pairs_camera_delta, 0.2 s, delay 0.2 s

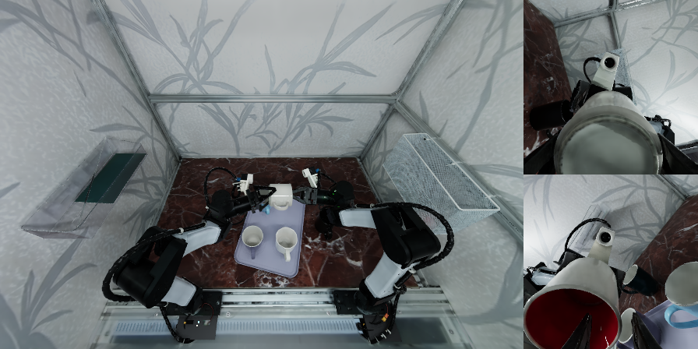R 113 76 692, -99 -10 0, -1 9 100, 36. L 36 75 659, 93 -31 17, 1 -44 -90, 83. Camera 799, 0 -64 -77

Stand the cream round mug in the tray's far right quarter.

R: position x=-20 y=-2 z=+7 rotation rx=-0.9 ry=+1.7 rz=+1.4 grip=-36 | L: grip=-41
